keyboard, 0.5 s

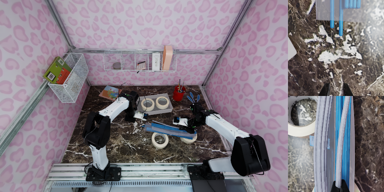R 255 775 357, -45 89 9, 16 -1 99, 2. L -71 772 416, 14 99 -3, -18 -1 -98, 18. Camera 871, 0 77 64, 100 0 0

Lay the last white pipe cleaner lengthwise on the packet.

R> d1 f12 s2 q2 x2
